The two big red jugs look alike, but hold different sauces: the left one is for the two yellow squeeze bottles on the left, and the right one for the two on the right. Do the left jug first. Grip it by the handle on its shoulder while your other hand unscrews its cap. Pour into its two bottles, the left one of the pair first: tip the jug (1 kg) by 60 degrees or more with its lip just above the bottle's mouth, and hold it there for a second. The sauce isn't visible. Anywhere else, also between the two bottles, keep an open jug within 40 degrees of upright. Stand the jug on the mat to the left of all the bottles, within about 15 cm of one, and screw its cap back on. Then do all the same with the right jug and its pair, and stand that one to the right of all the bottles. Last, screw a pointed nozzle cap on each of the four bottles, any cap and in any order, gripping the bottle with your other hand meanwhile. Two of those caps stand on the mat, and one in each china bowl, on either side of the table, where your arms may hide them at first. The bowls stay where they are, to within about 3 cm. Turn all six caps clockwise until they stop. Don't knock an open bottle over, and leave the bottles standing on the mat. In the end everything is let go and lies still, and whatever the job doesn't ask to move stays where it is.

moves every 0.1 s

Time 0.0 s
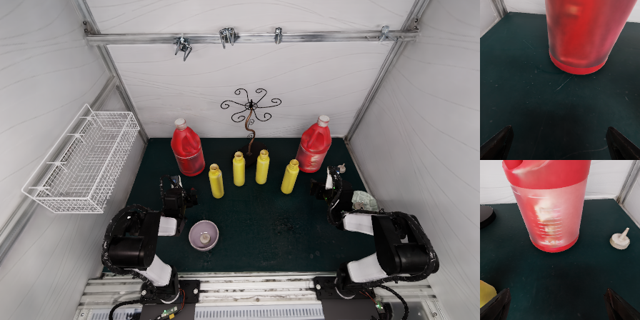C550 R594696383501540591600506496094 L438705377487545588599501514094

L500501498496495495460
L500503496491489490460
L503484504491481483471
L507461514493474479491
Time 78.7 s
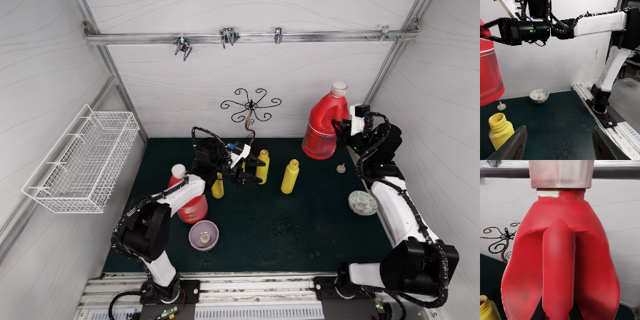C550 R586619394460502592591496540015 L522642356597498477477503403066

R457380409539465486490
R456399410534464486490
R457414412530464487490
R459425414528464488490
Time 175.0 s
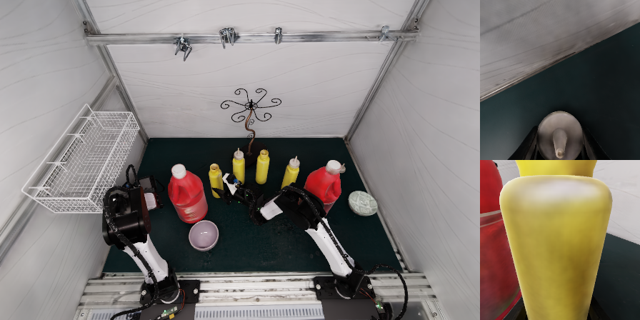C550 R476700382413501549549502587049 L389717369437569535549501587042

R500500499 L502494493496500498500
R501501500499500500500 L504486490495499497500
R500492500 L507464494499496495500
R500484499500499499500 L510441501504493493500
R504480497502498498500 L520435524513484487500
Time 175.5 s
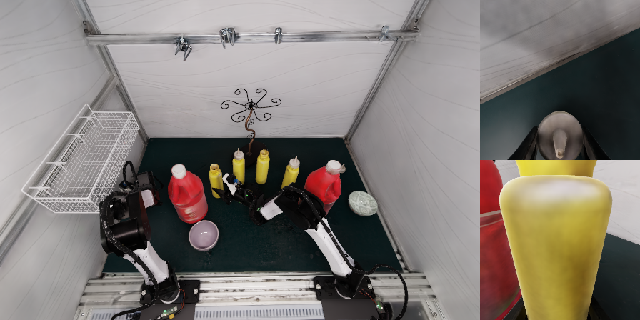C550 R476700382412501548548502587049 L390708368438572532545499590042

R508476495504496497500 L531442538518477482500
R520474490508494495500 L545463538513475475500
R530472487511492494500 L551482527505474470500
R539473486513492493500 L554491517499474469500
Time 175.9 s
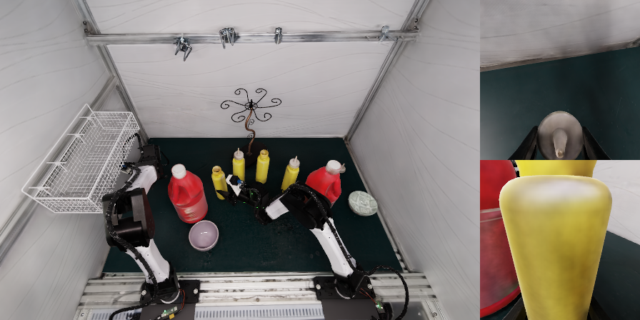C550 R482699379410505543543496590049 L401692386446577535523473594042

R540473485514491493500 L557488514498474471500
R540475483515490493500 L563481511499476476500
R539478481515489493500 L566477509498478480500
R539481481515490493500 L568474502497484487500
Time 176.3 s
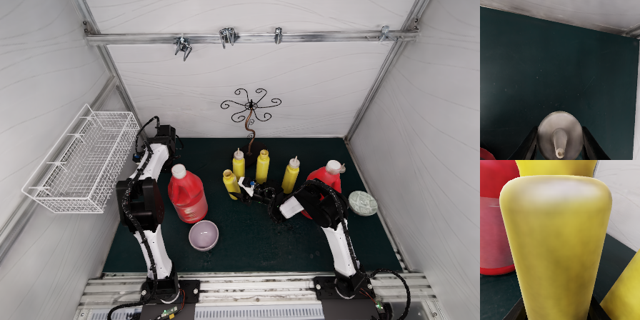C550 R496697375408509537535484592049 L419683397457585531498465594042

R539484481514490493500 L569472497496490493500
R533486483512492494500 L571470486494498500500
R528488486510493495500 L570467480494503507500
R519490490508495497500 L568468469494509513500
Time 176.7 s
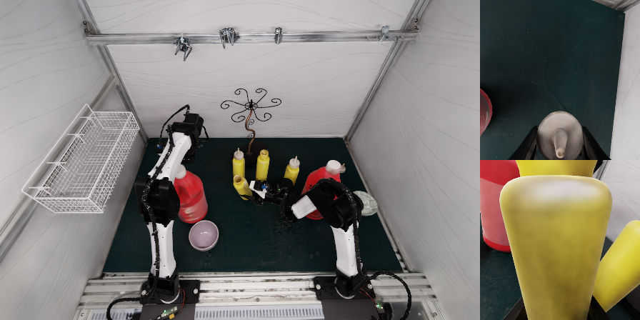C550 R506696372406511533529474592049 L442674400460585533497463593042

R514493493506497498500 L564470461495513517500
R509502494503498499500 L559475452495515519500
R505511495 L556471449498517520500
R504509496 L552469444502518519500
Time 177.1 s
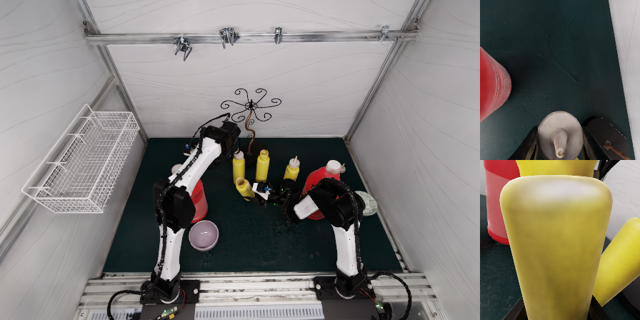C550 R509698371406512531526470592049 L471669388454579541523467591042

R503508497 L550466441505518517500
R503500497 L548468440507519515500
R504500498 L549472443509519513500
R504500498 L544481447508518512500
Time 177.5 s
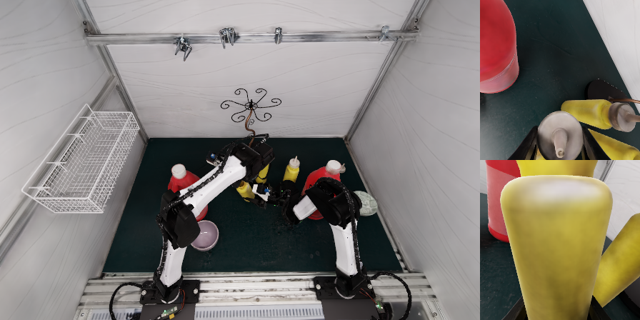C550 R509699371406511531526470592049 L493664370457570557549465580042

R503500498 L541486453507517510500
R503500498 L526489465505512508500
R502500499 L513489474503509506500
L498489486501504505500
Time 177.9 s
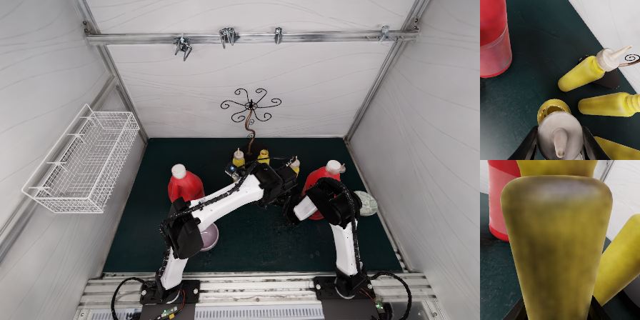C550 R509699371405511531526469591049 L507664360463565566562464570042

L491489492501501504500
L490487494501500503500
L490488494501500503500
L489488494500500503500
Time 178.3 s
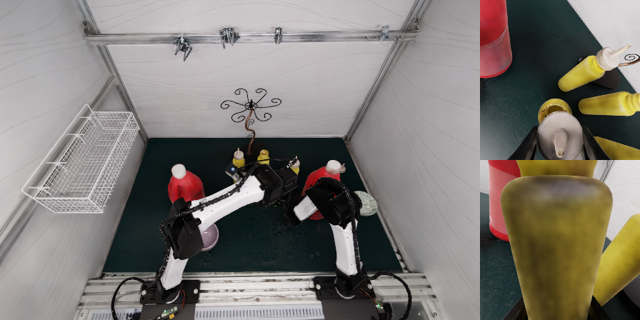C550 R509699371405511531526469591049 L507664360463564567562464569042

L489488494500500503500
L490489494
L492490495
L495494497
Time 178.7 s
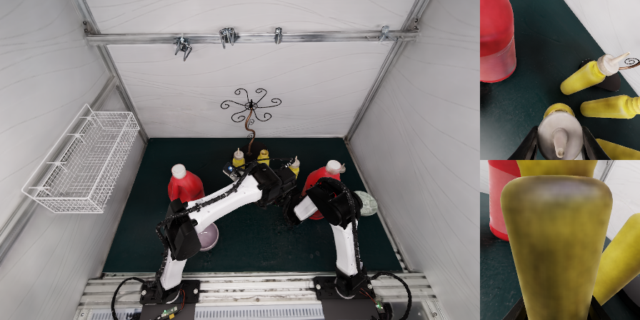C550 R509699371405511531526469591049 L504661358461563567563465570042

L498498499
hold
L502502501
L502501501
L502501501
L502501501
L502501501
L502501501
L502501501
L502501501
L502503504
L502505507501501498500
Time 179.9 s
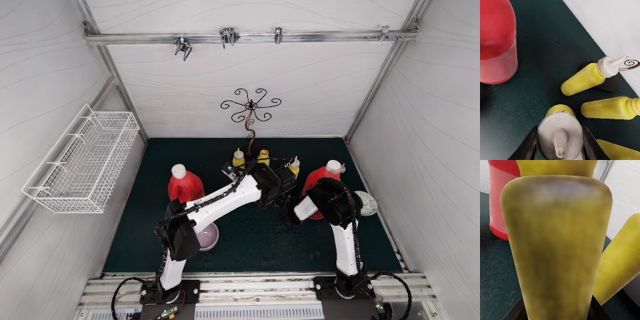C550 R509699370406512531526469592049 L504660358461563567563465569042

L503512510
L504518511
L501521510
L501521510
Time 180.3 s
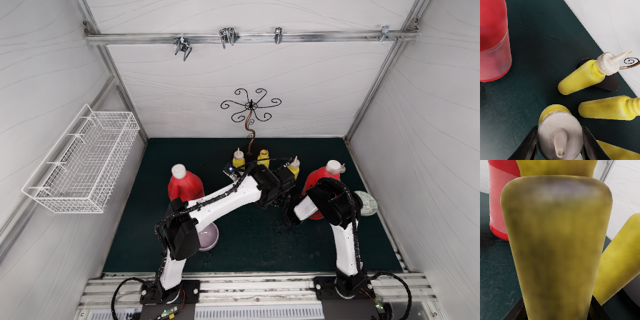C550 R509699371406512531526469592049 L505665361462563568563463569042

L501520507
L500518506499500501500
L501514504
L502513503499501501500
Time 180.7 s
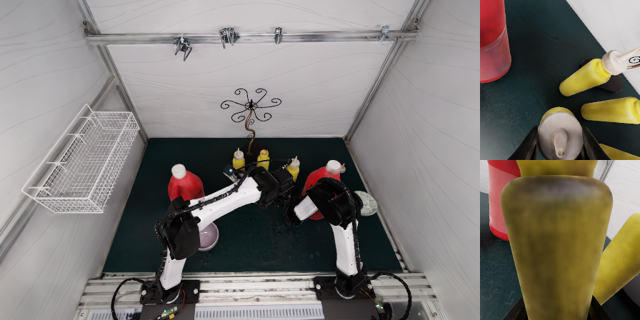C550 R510699371406512531526469592049 L504668362461563568563464569042

L502512502
L501511502
L501509502
L501509502
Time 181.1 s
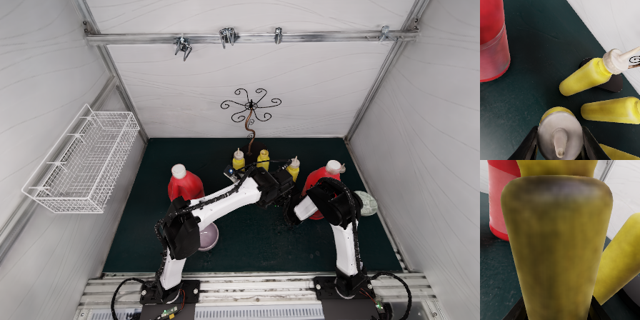C550 R510699371406512531526469592049 L504668362462563568563464569042

L501508502
L501508502
L501507501
L500507501
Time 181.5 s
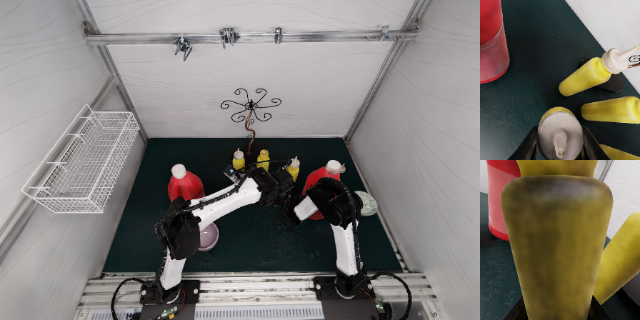C550 R510699371406512531526469591049 L504669362462562568564464568042

L500507500
L500507499
L500507499
L500507498
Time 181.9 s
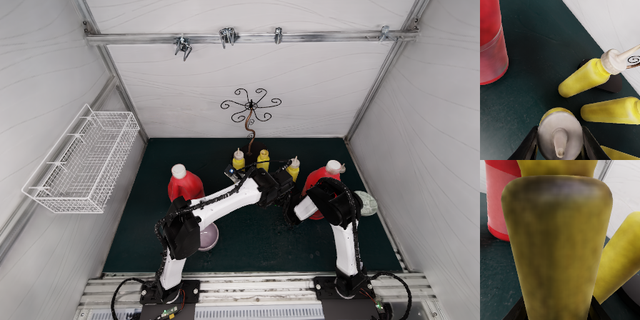C550 R510699371406512532527470591049 L504669363461561569564464568042

L500507498
L500507498497499499500
L500507498497499499500
L501507498497499499500
L501508498497500499514
L502508497496500498514
L504507497494499494508
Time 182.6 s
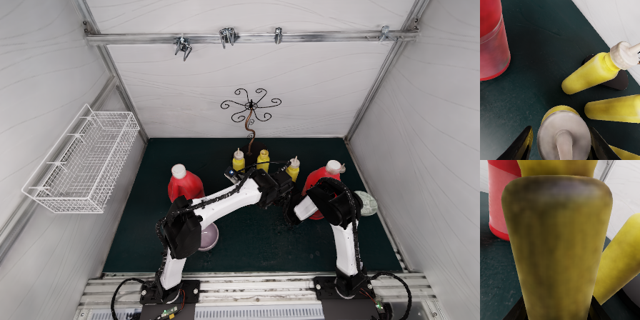C550 R510699371406512531526469591049 L505673362462565566563466570055

L505499497494499490500
L504493497492497482500
L505489497490496475500
L505482497489495471500
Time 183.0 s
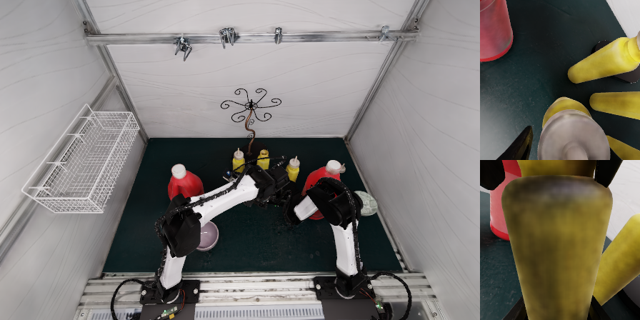C550 R509699370405512530525469591049 L506677362470577556556466576055

L505477496488495468500
L505475495488495468500
L506474494488496468500
L506472493489496468500
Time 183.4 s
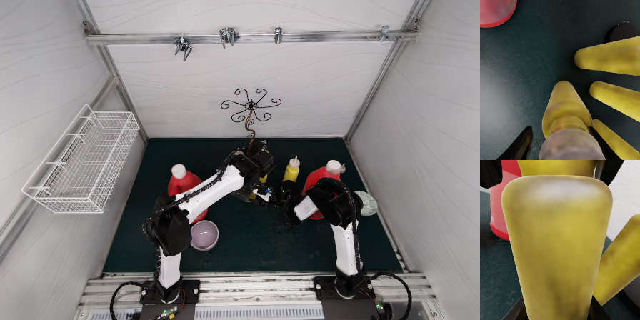C550 R509699370405512530525469592049 L505677362488590542542466584055

L507470494490495468500
L505471495492495471500
L503474495493495474500
L500477496496496482500
